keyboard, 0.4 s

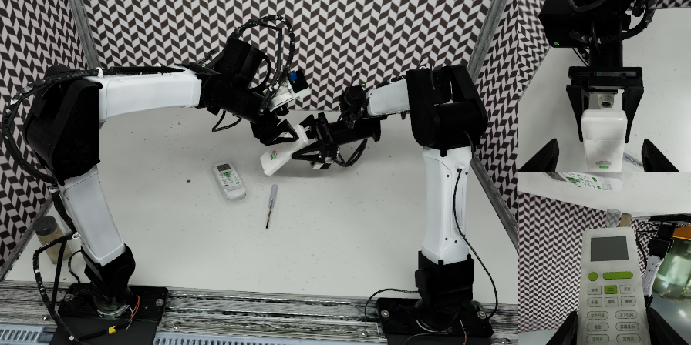R 81 549 727, -97 19 -17, 21 22 -95, 54. L 64 478 708, 72 61 34, 23 25 -94, 70. Camera 707, 0 66 75, 100 0 0

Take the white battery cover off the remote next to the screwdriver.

R> x42 L> x1
